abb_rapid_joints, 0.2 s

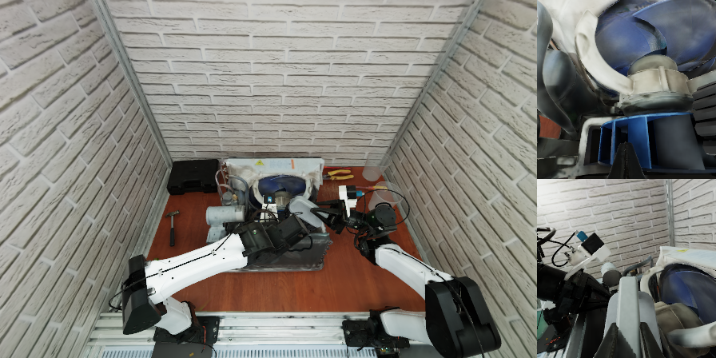R joints 11 76 34 58 -65 26, 287 -95 293, 23 97 12, 96 -20 -19, 16. L joints -62 87 80 -54 -48 -52, 267 51 244, 80 3 -59, 3 -100 -1, 0. Camera -95 53 861, 66 0 -75, 2 -100 2
T_ROB_R: MoveAbsJ [11.3,75.9,34.5,58.5,-65.4,25.8], vmax, fine, tool0;
T_ROB_R: g_MoveTo 16.0;
T_ROB_L: MoveAbsJ [-62.5,86.5,80.0,-53.9,-47.5,-51.9], vmax, fine, tool0;
T_ROB_L: g_MoveTo 0.0;

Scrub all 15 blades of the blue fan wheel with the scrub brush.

T_ROB_R: MoveAbsJ [10.1,75.0,31.7,59.3,-67.0,26.3], vmax, fine, tool0;
T_ROB_R: g_MoveTo 0.0;
T_ROB_L: MoveAbsJ [-62.6,87.4,80.1,-54.0,-46.1,-51.6], vmax, fine, tool0;
